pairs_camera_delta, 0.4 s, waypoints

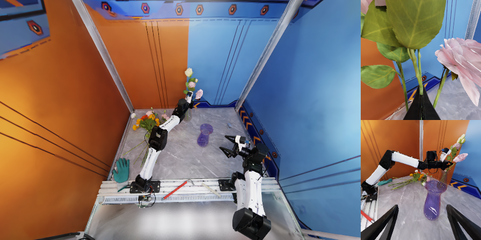R 277 141 694, -83 -41 38, 56 -65 52, 93. L 97 -191 948, 48 -70 53, 88 43 -22, 2. Camera 878, -1 -64 -77

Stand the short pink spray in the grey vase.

R: position x=+0 y=+0 z=+0 rotation rx=+0.0 ry=-0.1 rz=+0.0 grip=+1 | L: position x=+0 y=+0 z=+0 rotation rx=-0.3 ry=+0.0 rz=+0.0 grip=+30
